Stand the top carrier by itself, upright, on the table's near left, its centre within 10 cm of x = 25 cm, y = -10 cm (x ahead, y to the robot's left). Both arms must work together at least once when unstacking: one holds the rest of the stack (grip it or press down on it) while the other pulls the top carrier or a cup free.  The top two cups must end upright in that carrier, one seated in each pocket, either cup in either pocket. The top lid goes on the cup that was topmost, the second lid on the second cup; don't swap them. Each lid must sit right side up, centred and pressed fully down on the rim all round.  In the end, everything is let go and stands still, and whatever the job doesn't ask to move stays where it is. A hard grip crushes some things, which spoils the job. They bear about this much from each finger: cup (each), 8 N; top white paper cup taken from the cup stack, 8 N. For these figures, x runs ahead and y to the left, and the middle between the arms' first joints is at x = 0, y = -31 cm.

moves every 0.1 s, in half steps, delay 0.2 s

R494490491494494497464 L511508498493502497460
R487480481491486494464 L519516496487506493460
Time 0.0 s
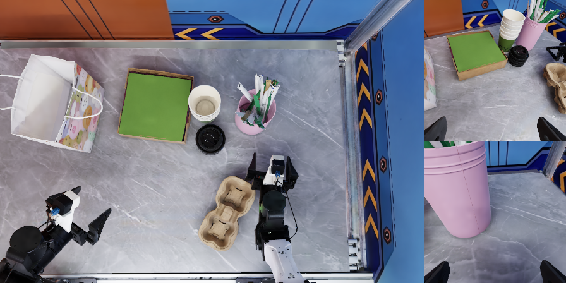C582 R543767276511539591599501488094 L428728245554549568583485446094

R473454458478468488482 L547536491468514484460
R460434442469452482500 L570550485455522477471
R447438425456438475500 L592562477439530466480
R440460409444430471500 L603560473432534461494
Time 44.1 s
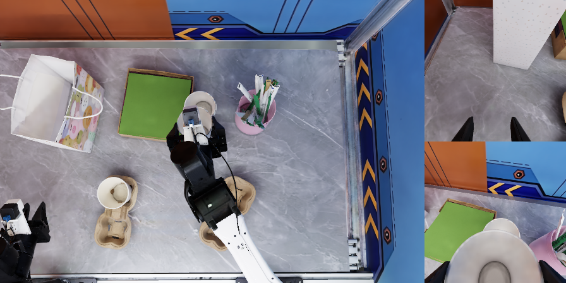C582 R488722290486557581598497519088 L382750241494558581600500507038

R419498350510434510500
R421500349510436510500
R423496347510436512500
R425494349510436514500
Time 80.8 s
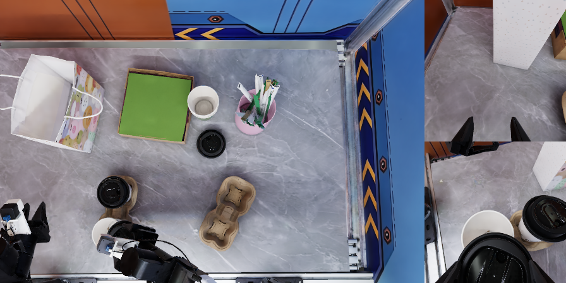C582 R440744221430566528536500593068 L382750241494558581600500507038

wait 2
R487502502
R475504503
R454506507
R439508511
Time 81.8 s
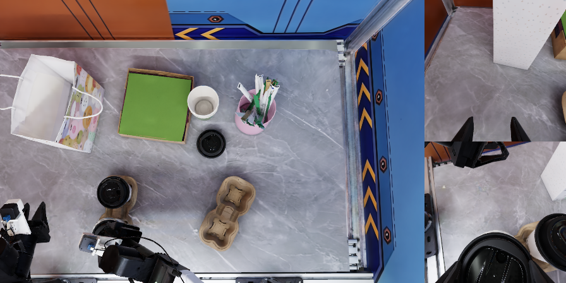C582 R429745221429566525534500594068 L382750241494558581600500507038

R501514506
R505514507
R507518505499506496500
R509520504499506496500
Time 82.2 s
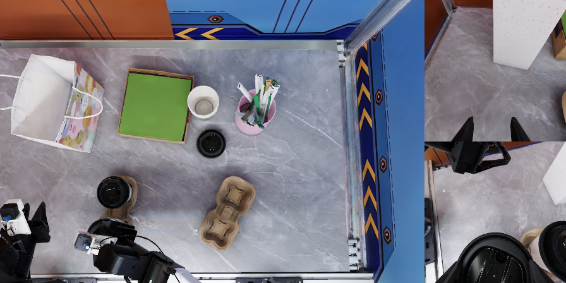C582 R426745222428564526534501594068 L382750241494558581600500507038

R511520504499504496500
R511520504499504496500
R511520504499504496500
R509516504499504496500
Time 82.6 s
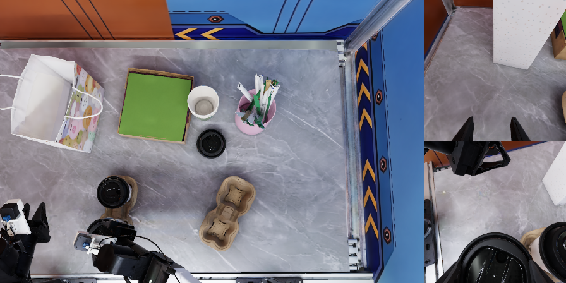C582 R426746222428564526534501594068 L382750241494558581600500507038

R507510503
R504506503
R504504501
hold
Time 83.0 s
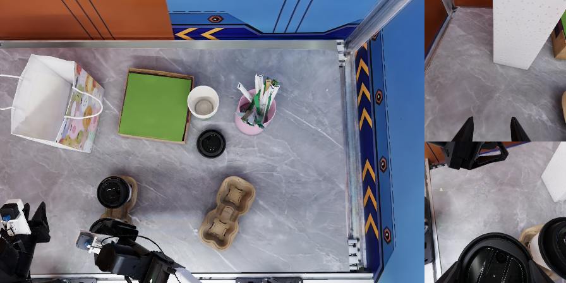C582 R427747222429565527536501593068 L382750241494558581600500507038

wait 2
R502508500
R502514500
R502518500
R498518500
R496518499
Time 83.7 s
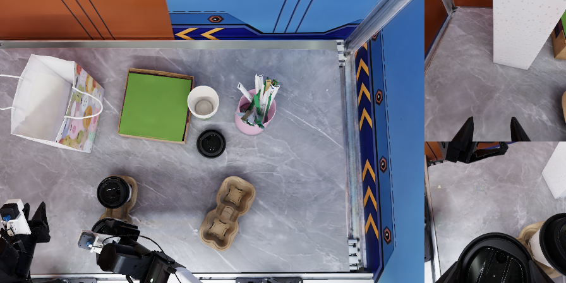C582 R428750222430566526536501593068 L382750241494558581600500507038

R498522498500500498500
R502528498499500494500
R504528499497500493500
R507532495496498491500
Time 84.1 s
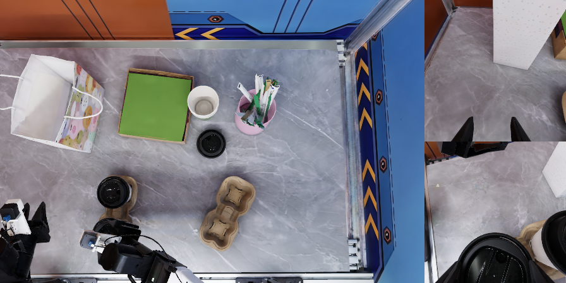C582 R428751222429565527536500593068 L382750241494558581600500507038

R509538494496498489500
R511538494496498489500
R511536494496498489500
R511534494494498489500
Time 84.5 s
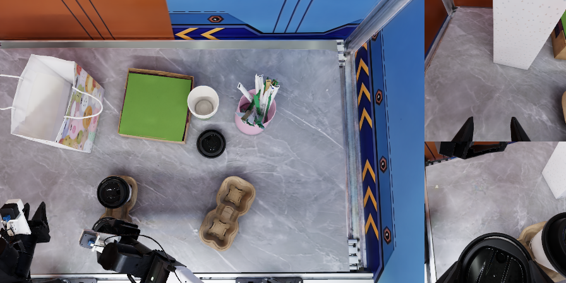C582 R427752222429565527536500593068 L382750241494558581600500507038

R509528494496498489500
R509528494496498489500
R510528492496498489500
R511526494496498489500
R511526494496498489500
R504512499499500496514
R500496500500500500512
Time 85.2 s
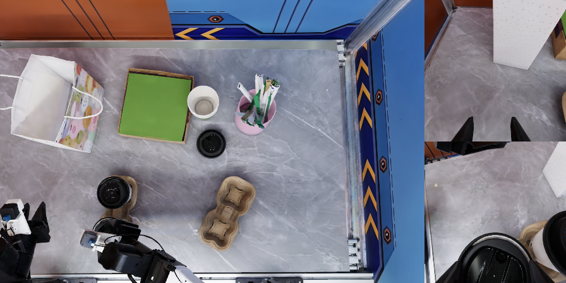C582 R427753222429565527536500593068 L382750241494558581600500507038

R498478502502500502507
R500464502
R499438504
R499412506
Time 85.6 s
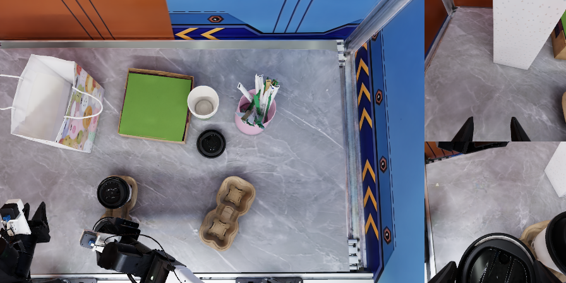C582 R427753222430566526536501593079 L382750241494558581600500507038

R514394521503500507500
R530382534506500511500
R553384545506500513500
R562378548507498516500
